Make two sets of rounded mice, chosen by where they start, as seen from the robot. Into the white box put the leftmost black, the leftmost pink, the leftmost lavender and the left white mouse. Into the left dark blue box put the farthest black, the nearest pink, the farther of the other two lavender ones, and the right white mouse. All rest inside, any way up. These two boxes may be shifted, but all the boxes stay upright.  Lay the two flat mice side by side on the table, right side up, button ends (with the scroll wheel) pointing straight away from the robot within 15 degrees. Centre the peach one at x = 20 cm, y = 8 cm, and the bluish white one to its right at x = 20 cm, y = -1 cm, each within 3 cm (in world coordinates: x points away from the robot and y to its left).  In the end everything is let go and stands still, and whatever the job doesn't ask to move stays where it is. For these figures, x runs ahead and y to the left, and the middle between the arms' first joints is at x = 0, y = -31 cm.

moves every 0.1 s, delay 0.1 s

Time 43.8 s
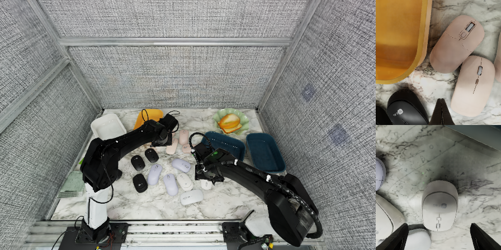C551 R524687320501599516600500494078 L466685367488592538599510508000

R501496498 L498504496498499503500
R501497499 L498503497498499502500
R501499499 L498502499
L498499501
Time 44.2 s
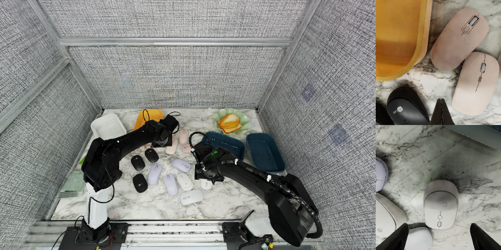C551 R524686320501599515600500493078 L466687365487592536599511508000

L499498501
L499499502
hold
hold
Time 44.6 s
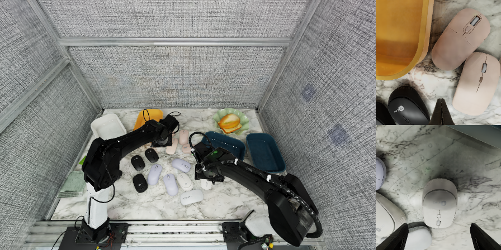C551 R524686319501599514600500493078 L465686365486592536599512509000

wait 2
R500505502500501500500 L496506506
R500511504500503500500 L493511511
R500525505 L493524514
R500536506 L492534517
R502537503 L494533513
R502530502 L497530506
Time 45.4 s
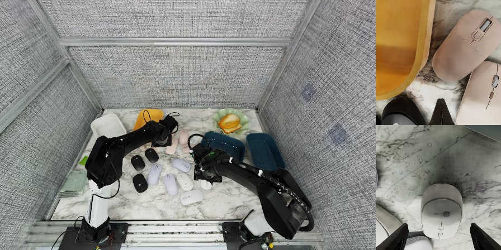C551 R524693320503599513600498492078 L463693369485592536599512510000

R500516504 L500518502
R500508504 L501508502
R501506502 L501504501
R503506499 L499504499
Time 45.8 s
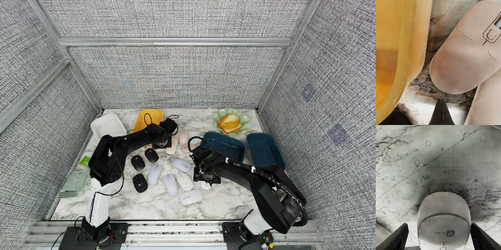C551 R523697321502599514600500491078 L463698371485592537599512510000

R505506497 L499505498
R505506497 L499505498
R505505497499501499460 L499504501
R502503498500501499460 L500502505
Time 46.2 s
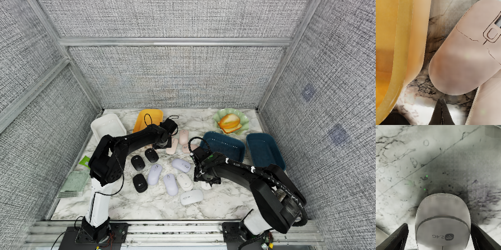C551 R524698321502599514600499491069 L463698370485592537599512509000

R501500499500500500476 L502502513
R501499499500500500477 L504501520
R501485499500500499477 L506498523
R501472499 L504498519
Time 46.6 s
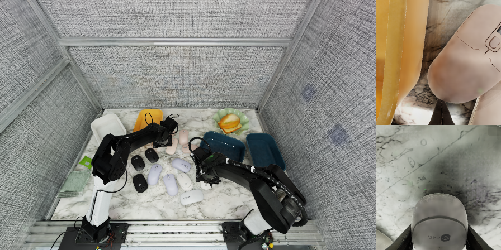C551 R524698321502599514600499490060 L464699375486592537599512509000

R501450503500497500490 L502499510
R501431509502494500490 L501499504
R506433522503484500490 L501496499
R513446528502474497490 L501493498
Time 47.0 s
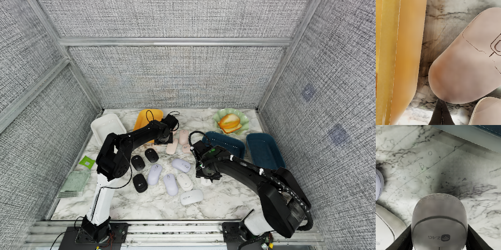C551 R523686324501599515600500492060 L464699378486592537599512509000

R521471541500460493490 L505478495499502500500
R523486553500449490490 L509464491499504500500
R521495566502440490490 L515454498500513500500
R519495572504434491490 L518449504500522500500
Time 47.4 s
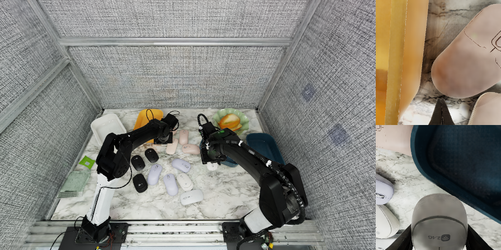C551 R530677339501599517598496521060 L464697377484592535599514507000

R516491573506433492490 L524455518501535500540
R513489572507433492490 L526465528501544501540
R509491558506441493490 L523479529501544502540
R506492544505450494490 L518496526500541504534
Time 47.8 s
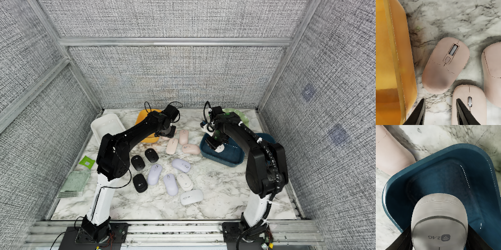C551 R537677362498598520571487569060 L471684384497591542596514477043

R501494523503464496490 L509508515498531505526
R498493511501475498490 L508507508498523503510
R495493504501484499490 L507499503499514501500
R495493503501490501490 L507493502500508499500
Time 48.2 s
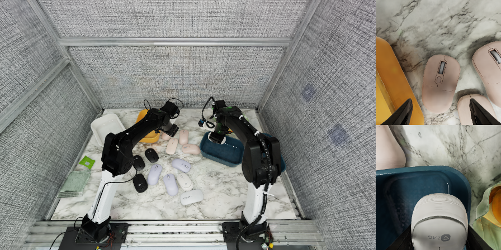C551 R539677370496598522544482588060 L473687389503592540585518451072

R496494502500494501490 L506492502500505498500
R495494502500496501490 L505495501500503498500
R496494502500497502490 L504497501
R496494502501497502490 L503498501
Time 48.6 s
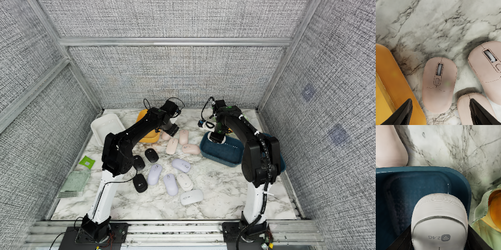C551 R539677370496598521540482590060 L473686389505591540583519447072

R496495501 L503498501
R498497501 L502498501
R499497501
R499497501
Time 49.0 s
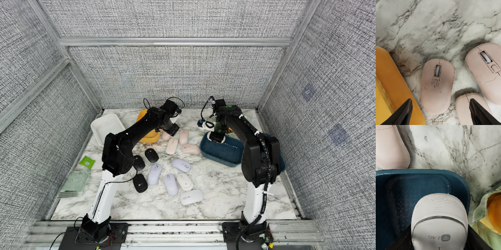C551 R538676371494598521538482591060 L474685389507591540582518446072

hold
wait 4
L499500501500503500500
L499500501500507500500
L500505507500510500500
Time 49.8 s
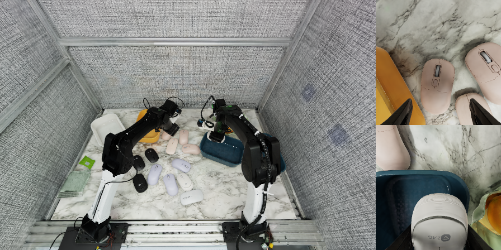C551 R538676371494597522538482591060 L474685389507591540582517445072

L502511513501512500500
L505523517501510500500
L507534517501507500500
L508531512501504499500
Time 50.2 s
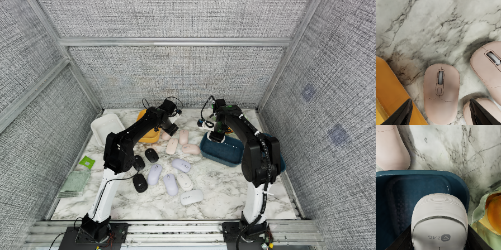C551 R538676371494597522538482591060 L473690393510592538577517438072

L507523508502503499500
R500503501 L506508506503502498500
R500506501 L505501504503501498500
R499517502500501499490 L503501502
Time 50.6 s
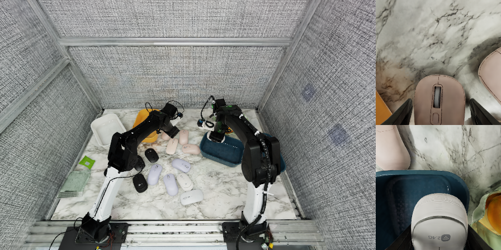C551 R538676371494597522538482591060 L474697395511592538575517436072

R499527504499501498490 L502502500
R499541503498501497490 L502502499
R499552504498501497490 L502502499
R500555503498502497490
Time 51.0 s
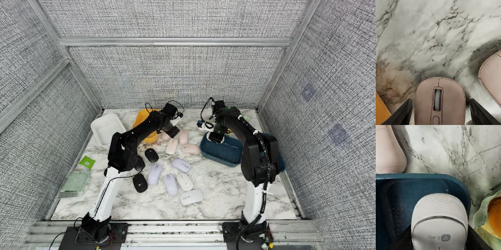C551 R538681372494597522538482591060 L475697395512592538575517436072

R500550503499502497490 L502499500
R500536504 L501499499500500500462
R499526504 L500499499500500500462
R499519502 L500497499500500500478
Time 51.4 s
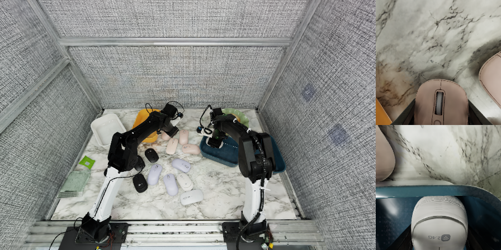C551 R538693372495598521539483590060 L475698395512591539575517436058

R499516500 L499495500500500500478
R500515497498500498514 L502483496500500500478
R500515496497500498507 L506471492
R500513495497500498505 L510448486
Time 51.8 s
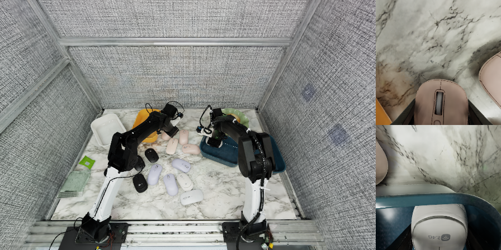C551 R538693374495597523539481590064 L475698395512592538575517436058

R500512495497500498500 L513426482
R500495494498500498500 L504412481503500499490
R499478493 L490410478503499499490
R486455488 L457429477500493500490
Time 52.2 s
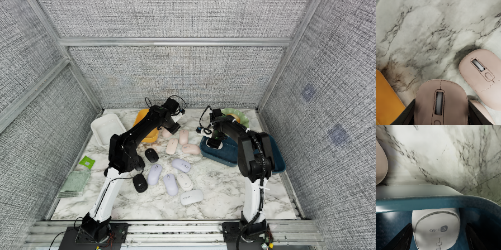C551 R538694373495598522539482590066 L478684391513592537574516435058

R474434486 L433445483499488500490
R450432479501503501500 L410465489496477500490
R435440471500505502500 L400479495495468499490
R424465465498510504511 L401487496495458499490
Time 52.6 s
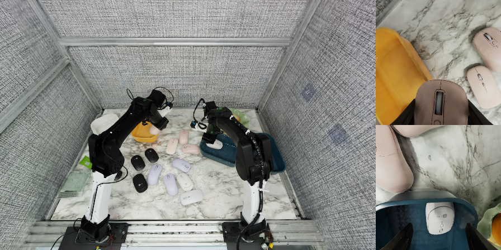C551 R526678372494597524538480590066 L458669387507593536582515445058

R421486464497515506511 L405490492495452500490
R421508468497522509507 L407487491498448501490
R420522474498527512500 L404484490501445503490
R416536480498530515500 L401483490504444505490
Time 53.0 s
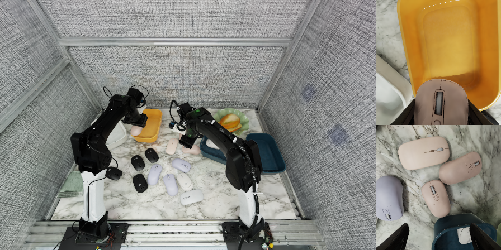C551 R498671360488596524546484587077 L428671387493596529598511487058

R412543485500531517500 L399482490506444506490
R413536487500529516500 L403489490507451507490
R414527489501526515500 L407497491508457507490
R427511495502521512500 L425505494507470507490
